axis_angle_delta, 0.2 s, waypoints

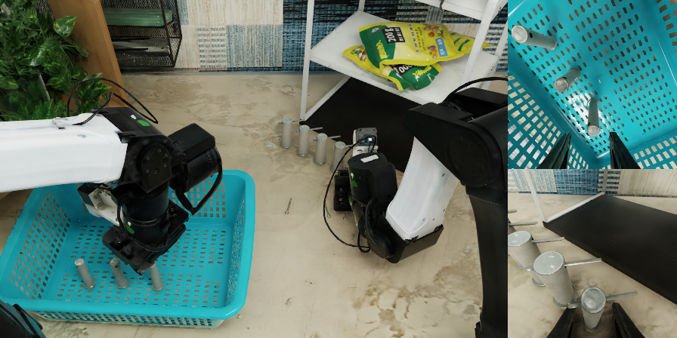R 413 -167 17, 92 1 -39, 1 -100 2, 38. L 176 171 89, 10 15 -98, 82 -57 -1, 40. Camera -244 0 713, 69 2 -72, 2 -100 -2

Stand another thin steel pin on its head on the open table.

right position: -0.1 0.1 0.9; rotation: 0.73 -0.61 -0.29 1.0; gripper: 3.8
left position: 0.0 -0.3 -2.4; rotation: -0.08 0.01 1.00 5.4; gripper: 3.4
